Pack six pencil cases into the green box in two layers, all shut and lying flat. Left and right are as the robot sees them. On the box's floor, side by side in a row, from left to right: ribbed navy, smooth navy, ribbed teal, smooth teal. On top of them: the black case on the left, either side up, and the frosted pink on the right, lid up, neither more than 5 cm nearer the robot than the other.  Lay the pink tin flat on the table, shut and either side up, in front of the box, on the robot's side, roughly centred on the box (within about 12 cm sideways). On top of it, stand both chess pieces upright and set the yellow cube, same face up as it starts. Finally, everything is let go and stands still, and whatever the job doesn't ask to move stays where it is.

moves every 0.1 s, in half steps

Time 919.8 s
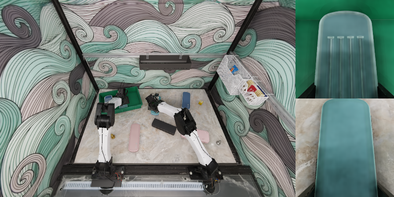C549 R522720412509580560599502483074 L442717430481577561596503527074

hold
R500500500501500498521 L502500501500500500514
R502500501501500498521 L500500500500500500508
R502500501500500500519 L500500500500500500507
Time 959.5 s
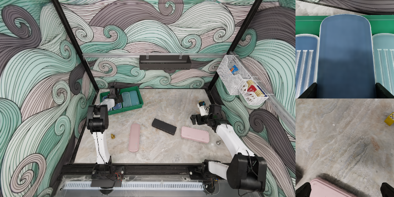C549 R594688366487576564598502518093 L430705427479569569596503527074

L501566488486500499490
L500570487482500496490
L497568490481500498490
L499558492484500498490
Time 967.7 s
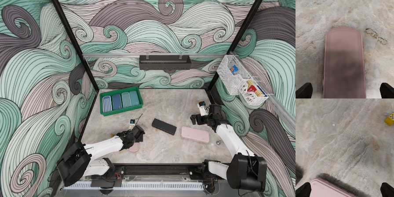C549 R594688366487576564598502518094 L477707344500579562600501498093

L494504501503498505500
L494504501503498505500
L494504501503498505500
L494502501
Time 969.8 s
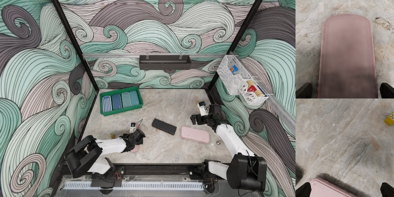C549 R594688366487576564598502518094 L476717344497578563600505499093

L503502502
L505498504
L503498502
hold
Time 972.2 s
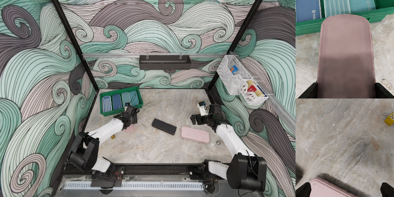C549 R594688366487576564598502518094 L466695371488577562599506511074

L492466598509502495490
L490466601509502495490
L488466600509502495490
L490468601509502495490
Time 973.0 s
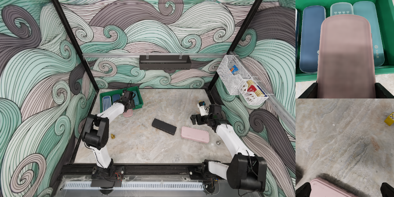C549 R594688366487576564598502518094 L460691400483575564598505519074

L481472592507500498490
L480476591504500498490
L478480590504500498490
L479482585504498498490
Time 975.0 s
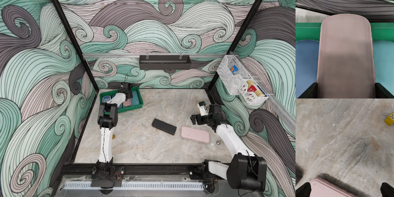C549 R594688366487576564598502518094 L450704436476572565595505530074

L509484482
L510484477
L511486476
L508484481
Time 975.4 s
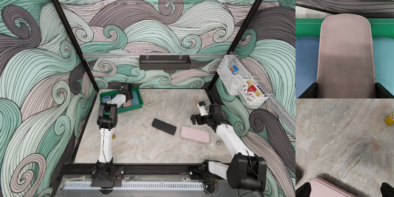C549 R594688366487576564598502518094 L451704434476571567595505529074

L505484487
L505482491
L505482491
L505482491
L505482491
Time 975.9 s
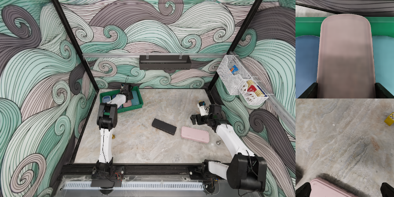C549 R594688366487576564598502518094 L451704433476571566595505529074

L503482492
L504484495
L504484501
L503484505
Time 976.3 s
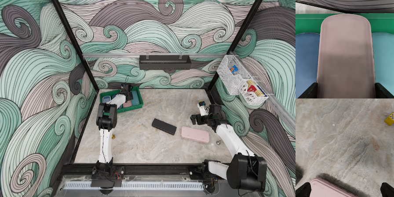C549 R594688366487576564598502518094 L451704432477572565596505529074

L502486507
L501490506
L501494506
L499496504
L499496504
L499496504
L499494504
L499494504
L499496504
L499496504
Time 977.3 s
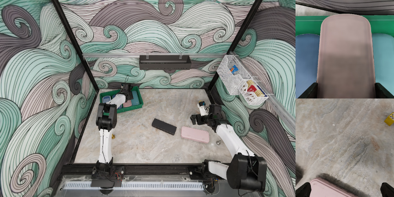C549 R594688366487576564598502518094 L452703432478572566596504528074

L499496504
L500496503
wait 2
L500500497
L501500493
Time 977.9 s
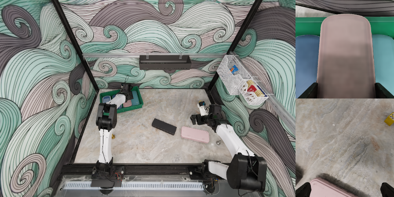C549 R594688366487576564598502518094 L452702432478571567596504528074

L500508490
L503520487
L501530488
L503534490
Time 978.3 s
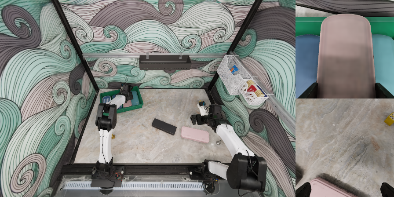C549 R594688366487576564598502518094 L452703432478570568596503528074

L502534491
L502536491
L502540491493500499490
L502542491490500500490
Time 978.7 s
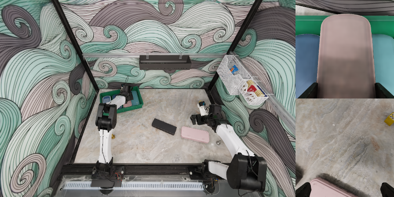C549 R594688366487576564598502518094 L452704432478570568596502528074

L502542491490500500490
L502542491490500500490
L502542491490500500490
L502542491490500500490
L502542491490500500490
L502540491492500501490
L502538491492500501490
L502532491493500499490
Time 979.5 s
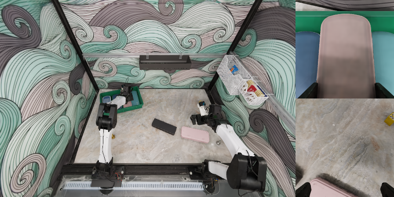C549 R594688366487576564598502518094 L452707432478571567596503528074

L501520493
L501512493
L501508493
L501508493
L501506493
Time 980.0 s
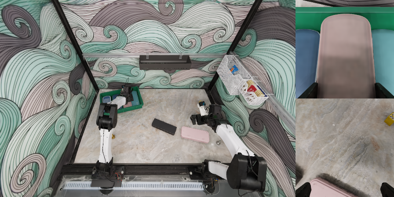C549 R594688366487576564598502518094 L452708431478571567596503528074

L502506494
L501504496
hold
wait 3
L498502503496500499490
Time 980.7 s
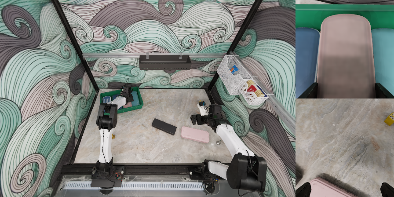C549 R594688366487576564598502518094 L452709431479572566596503528074

L494506508493500499490
L494506511491500498490
L492504519492500497490
L493504522492498497490
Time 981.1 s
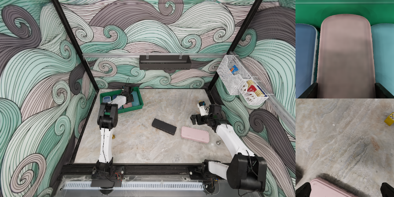C549 R594688366487576564598502518094 L453711431480576562596504526074

L491500521
L488498519
L486494517
L486494517
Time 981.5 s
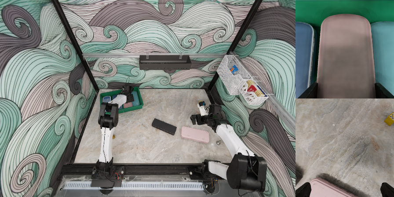C549 R594688366487576564598502518094 L453712431480578559596504526074

L486494517
L486494517
L486494515
L489494511
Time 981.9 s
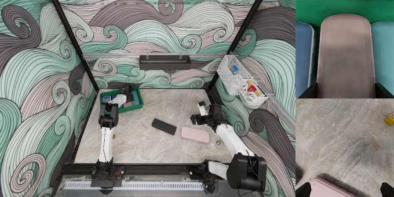C549 R594688366487576564598502518094 L453712432480578560596504527074

L491494508
L492494507
L492494507
L493494505
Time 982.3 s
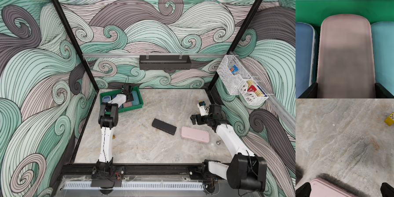C549 R594688366487576564598502518094 L452712433480578560596503527074

L496494505
L498496503
L499494504
L499496504
L499494504
L500496503
L499496504
L500496503
L500496503
L500496503
L500496503
L499496502502500501514
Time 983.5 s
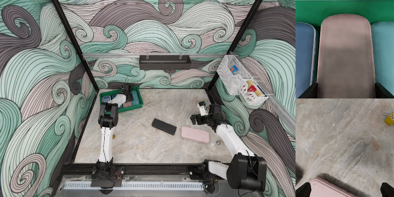C549 R594688366487576564598502518094 L452712433480578560596503528074

L499496502500500500508
L502498501500502500507
L504502495
L507506491494504498500
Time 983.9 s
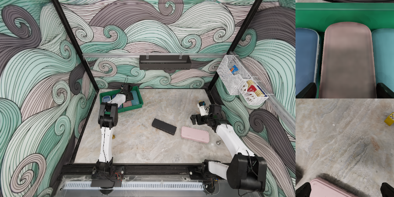C549 R594688366487576564598502518094 L450710434479576562596503529082

L509508489494504498500
L509508489494504498500
L509478489494504498500
L509450489494502498500
L514404488496506499500
L521366489498510499500
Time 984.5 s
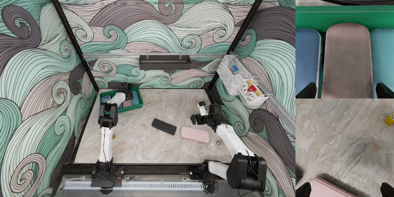C549 R594688366487576564598502518094 L451706434479578559596505528082

L539362470500524497511
L554366451501538498511
L570396436501548498507
L579430432500556500500
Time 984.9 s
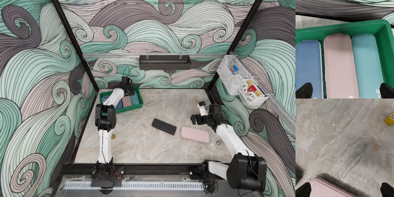C549 R594688366487576564598502518094 L456688429488577563599504513093

L581470432497558500500
L579490435497558500500
L580490440501558498500
L582478444507560495500
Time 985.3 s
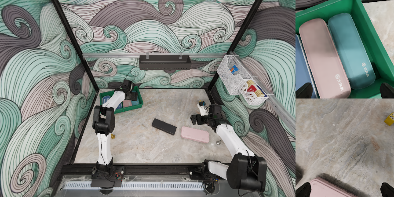C549 R594688366487576564598502518094 L466691419504581559599506486093

L583466448511560493500
L585462450511560493500
L583464448511560493500
L584472444509560495500
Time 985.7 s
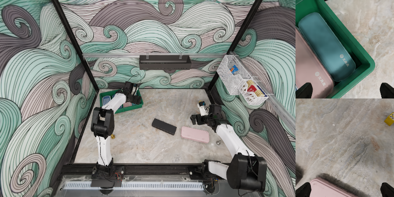C549 R594688366487576564598502518094 L476690412520581556592504460093

L582476440508560493500
L584476438508562493500
L582474437508562493500
L582474434508562493500
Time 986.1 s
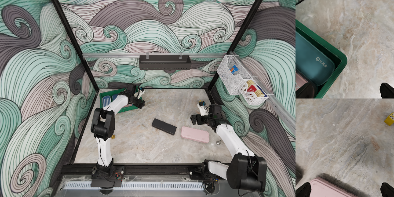C549 R594688366487576564598502518094 L487691404535580548577504437093

L580476430506560492500
L578480426503560492500
L576482422502560494500
L574484421501560493500
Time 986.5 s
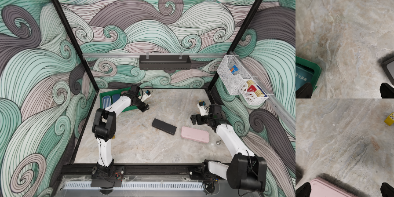C549 R594688366487576564598502518094 L497691396547579538557505418093

L574484421499562494500
L576484422499562494500
L575484427499560494500
L577490428498560493500
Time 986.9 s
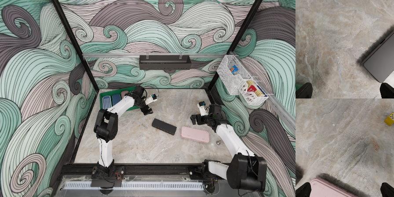C549 R594688366487576564598502518094 L507689388556579525532507406093

L573504425494560495500
L570510423492560497500
L569508422492560497500
L568504419492560497500
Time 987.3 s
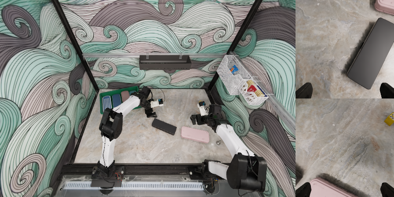C549 R594688366487576564598502518094 L518691380560579509505507400093

L566504419491558495500
L563508420491558495500
L557520420490556497500
L554526421490554497500
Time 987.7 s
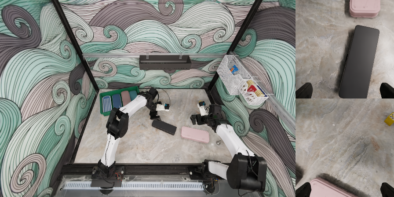C549 R594688366487576564598502518094 L527692373561579495481508402093

L545540429488546496500
L535544439488538496500
L527544450488528496500
L521530460490520497500
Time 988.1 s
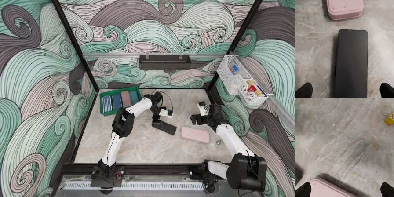C549 R594688366487576564598502518094 L532700366557580482462506407093

L515522468491514495500
L513516474492510494500
L510516477491506493500
L507522478489506494500
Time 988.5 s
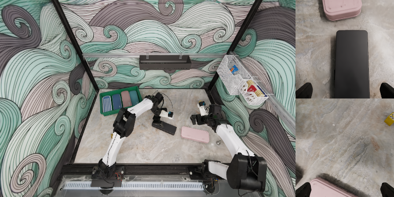C549 R594688366487576564598502518094 L534702366557580481458508409093

L505528474488504496500
L504532472487504497500
L504532472487504497500
L505526474487504497500
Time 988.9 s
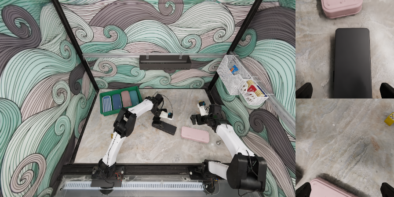C549 R594688366487576564598502518094 L534706366557580480458508410093

L504520472487504497500
L504516472487504497500
L502512471487504497500
L502512471487504497500
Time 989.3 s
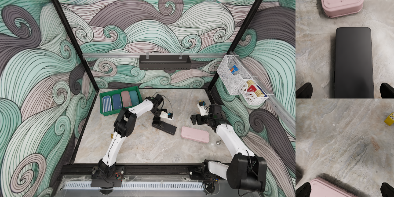C549 R594688366487576564598502518094 L534706366557580480458508410093

L502512471487504497500
L502512471487502497500
L503510474488502499500
L504504482491502498500
